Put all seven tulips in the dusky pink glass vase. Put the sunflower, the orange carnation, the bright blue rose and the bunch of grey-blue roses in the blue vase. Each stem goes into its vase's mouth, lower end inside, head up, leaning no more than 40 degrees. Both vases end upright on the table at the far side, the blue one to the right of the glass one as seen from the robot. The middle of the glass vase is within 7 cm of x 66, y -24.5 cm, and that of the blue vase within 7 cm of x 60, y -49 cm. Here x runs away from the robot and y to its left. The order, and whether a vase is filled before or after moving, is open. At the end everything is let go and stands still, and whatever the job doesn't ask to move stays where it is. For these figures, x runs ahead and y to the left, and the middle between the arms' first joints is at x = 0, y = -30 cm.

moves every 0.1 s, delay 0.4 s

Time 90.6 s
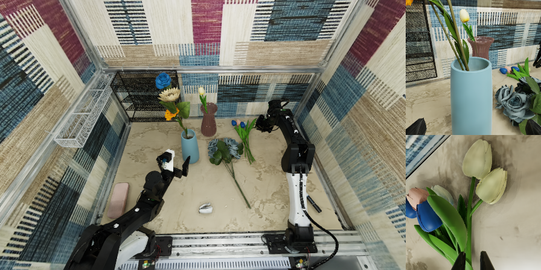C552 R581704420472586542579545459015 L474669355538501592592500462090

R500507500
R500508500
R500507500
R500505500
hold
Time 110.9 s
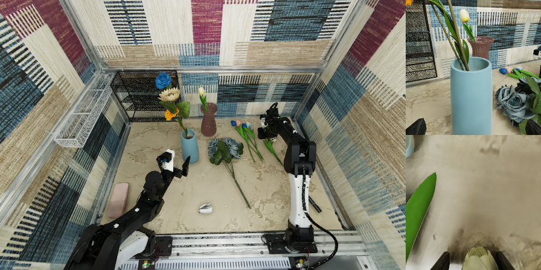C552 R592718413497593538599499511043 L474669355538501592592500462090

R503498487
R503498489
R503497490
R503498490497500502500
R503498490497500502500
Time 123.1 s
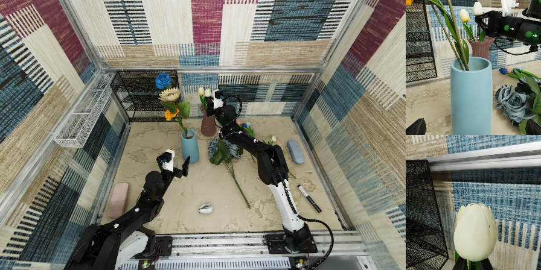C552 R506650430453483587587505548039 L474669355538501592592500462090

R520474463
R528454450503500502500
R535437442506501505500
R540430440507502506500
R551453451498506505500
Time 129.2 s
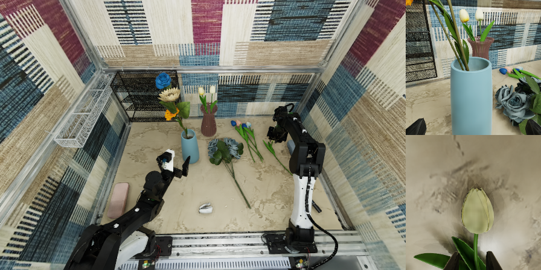C552 R603711400507598520591502459026 L474669355538501592592500462090

R501525493494501500500
R501525492494501500500
R501523493494501500500
R501517494495500500500
R501507497
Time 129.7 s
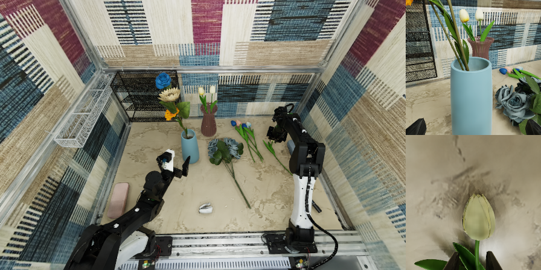C552 R604712400507598521591502458026 L474669355538501592592500462090

hold
R501497499
R500497499
R500497499
R501497499
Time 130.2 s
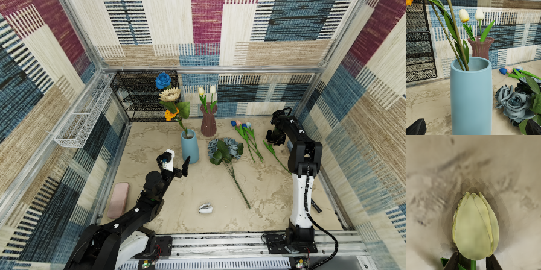C552 R604719399507599515591500458026 L474669355538501592592500462090

R501497499
R500498499
R500498499
R500498499
R500498499
R500497499500500500474
R500497500500500500474
R500497500500500500490
R500497501
R499483504506500502500
R498469507512500504500
R492442508519500507500
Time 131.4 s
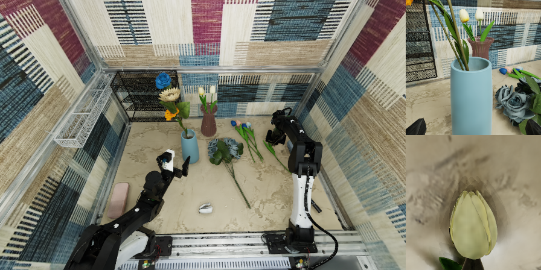C552 R604719398507599514591499458000 L474669355538501592592500462090

R485417513526499509500
R473402516530498512500
R464402514529497513500
R457411509525496515500
R452419507522496515500
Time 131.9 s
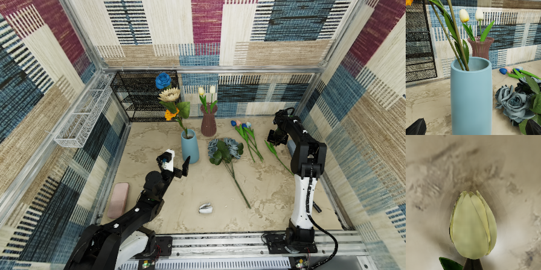C552 R604709396505598522590505457000 L474669355538501592592500462090

R448420506521495516500
R449413506523495516500
R450406504524496517500
R450402502525496517500
R447402501526495518500
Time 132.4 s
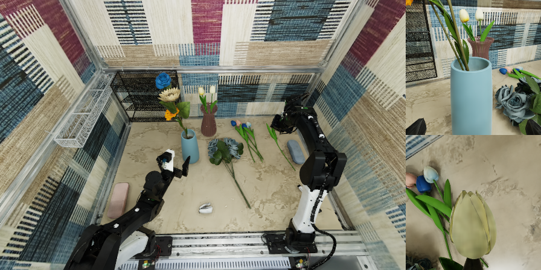C552 R593676398492587549589528464000 L474669355538501592592500462090

R444406499527495518500
R441408499528494520500
R440405502532494521500
R438401504535494522500
R437397503538494523500
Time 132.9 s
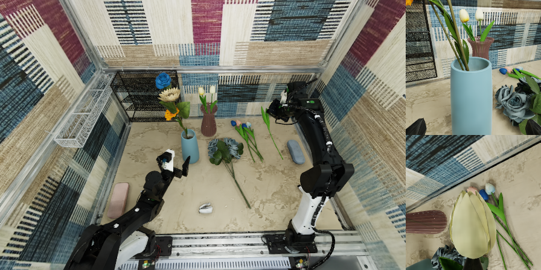C552 R577646399478570568583550476000 L474669355538501592592500462090

R435397501540494524500
R436399501540495524500
R439404506541496525500
R442407509541497525500
R450428524538499523500
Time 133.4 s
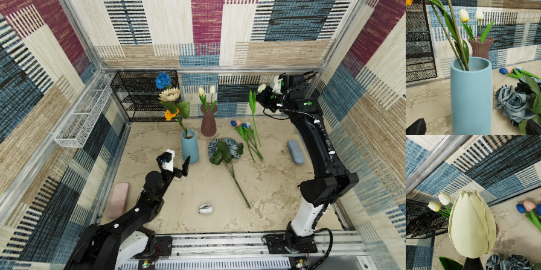C552 R554620398461540583571570500001 L474669355538501592592500462090

R455451539533500520500
R466470542526500516500
R475477534522500513500
R487472513518500511500
R493462497517499509500
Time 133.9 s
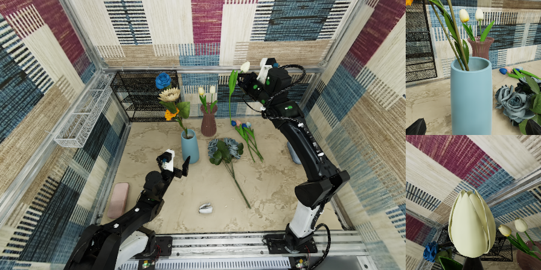C552 R533599402452501588555578529001 L474669355538501592592500462090

R496458489516498508500
R495462488514498507500
R495469490512498506500
R494474491510498506500
R495476492509498505500
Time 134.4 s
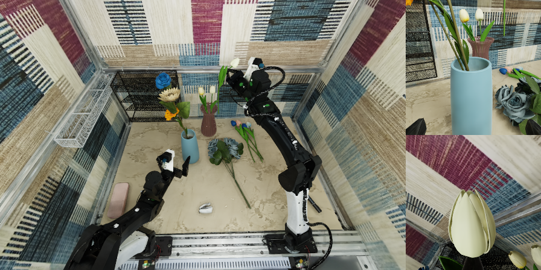C552 R526601416455487588550578537001 L474669355538501592592500462090

R497480494508499504500
R499487497506500503500
R500496500503500501500
R500502502
R499505503
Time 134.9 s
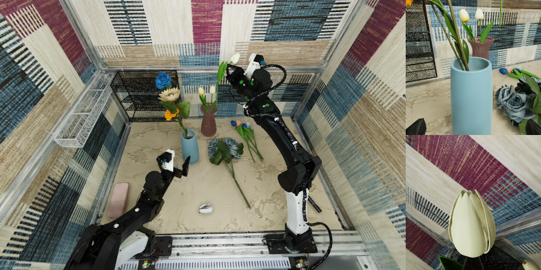C552 R525595414454479586547577543001 L474669355538501592592500462090

R499507503
R499507503
R500506503
R500505502
R500505502
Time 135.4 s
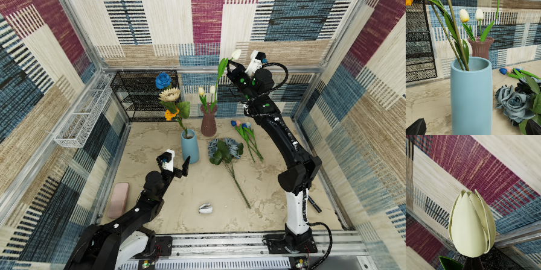C552 R525591413454474585545576547001 L474669355538501592592500462090

R500505502
R500504502
R497509507500500500500
R494514512501500501500
R490522520503500502500
R487526525505500504500
R487529524504500503500
R487528521502500502500
R489526515500500501500
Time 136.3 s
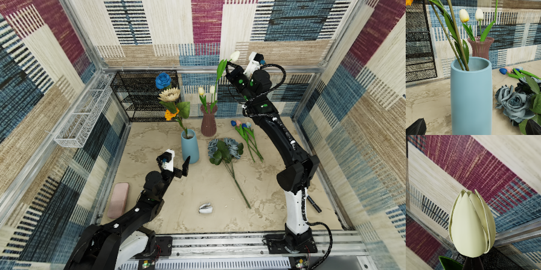C552 R523596417454475585545576547001 L474669355538501592592500462090

R491525511499499500500
R492532510499499500500
R492543511497499500500
R495554514495499501500
R498557516493499503500
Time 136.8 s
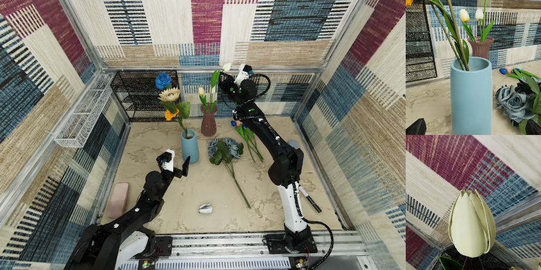C552 R518615427454479586546577543001 L474669355538501592592500462090

R503554515493499506500
R506547514494499509500
R508538511497500509500
R509532510499500508500
R508520506501500506500
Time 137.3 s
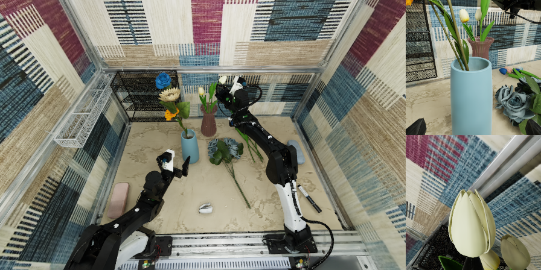C552 R516638432453489588547581535001 L474669355538501592592500462090

R505510502503499505500
R504499500504499504500
R504493499504499503500
R504492499504499502500
R504494500503499502500
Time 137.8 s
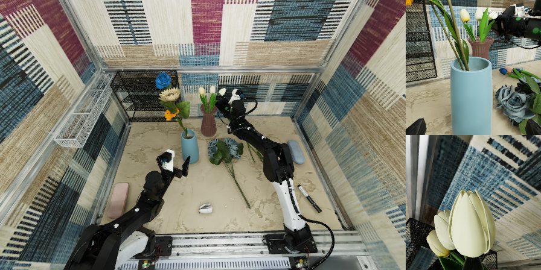C552 R517654436455494589543586528001 L474669355538501592592500462090

R504495500
R504495500
R503496500
R502498500
R500498500
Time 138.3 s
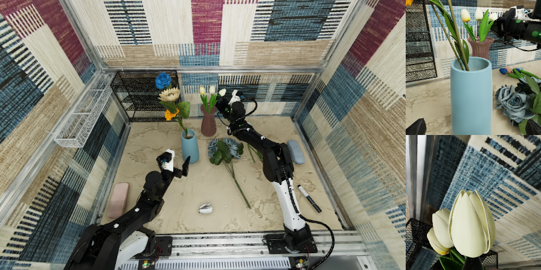C552 R518654435455491589541586530001 L474669355538501592592500462090

hold
hold
hold
hold
R500497500500500500540
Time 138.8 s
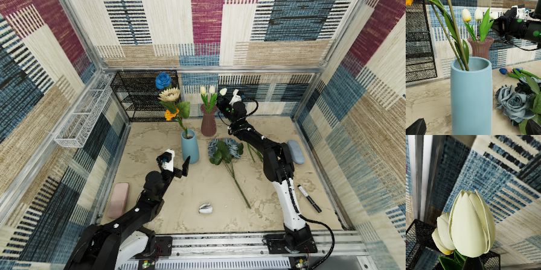C552 R518653436454489588540586532001 L474669355538501592592500462090

R500495499500501500540
R501490499500501500534
R501486498500500500509
R506483488500500500505
R511479478
R521472460
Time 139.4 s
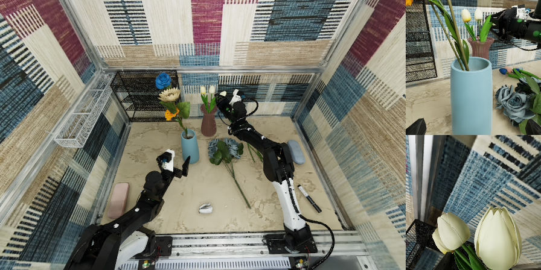C552 R518653436454489588539586532043 L474669355538501592592500462090

R528452447504500502500
R536441439506500500500
R540439438506499497500
R546468453498496485500
R549501468489493473500
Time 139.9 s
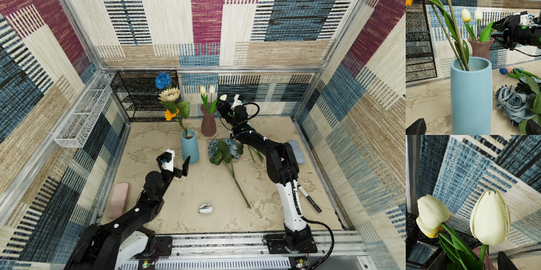C552 R522660429454498589543587524047 L474669355538501592592500462090

R548535483480491463500
R544561487472490457500
R539569486468488455500
R537565484468486455500
R540570483467486455500
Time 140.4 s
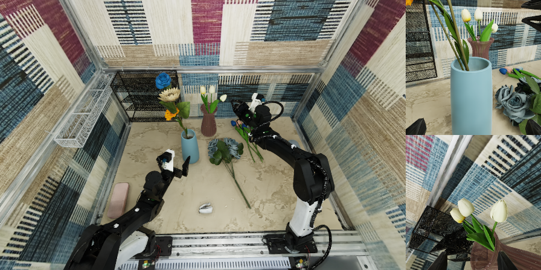C552 R540647412453505588553582523047 L474669355538501592592500462090

R544581480464487454500
R548584476462488454500
R551580473463489453500
R547566472467490458500
R543553470471491463500
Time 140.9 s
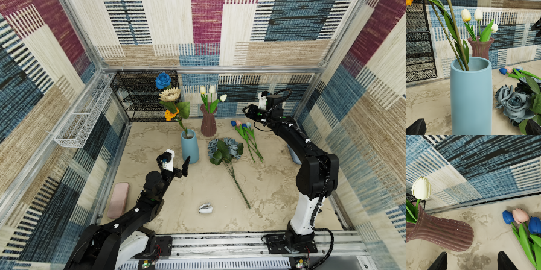C552 R559664414461552576585551509047 L474669355538501592592500462090

R530534472478493475500
R519518475484495484500
R512507479489497491500
R507502483493498494500
R505503486494499496500
